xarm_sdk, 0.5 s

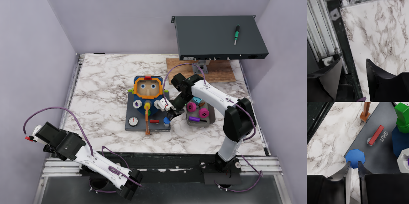R 216 -46 129, -41 60 -69, 83 56 -1, 12. L 70 416 178, 31 56 -77, 95 -27 19, 44. Camera -164 42 956, 49 -1 -87, -1 -100 1
right.set_servo_cartesian([216.2, -46.4, 128.7, -178.9, -46.7, 123.1])
right.set_gripper_position(110)
left.set_servo_cartesian([69.8, 416.2, 178.1, 166.4, -38.0, 82.8])
left.set_gripper_position(417)

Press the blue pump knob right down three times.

right.set_servo_cartesian([213.1, -46.0, 99.6, -179.3, -47.1, 123.4])
right.set_gripper_position(111)
left.set_servo_cartesian([69.8, 416.1, 177.9, 166.4, -37.9, 82.9])
left.set_gripper_position(414)
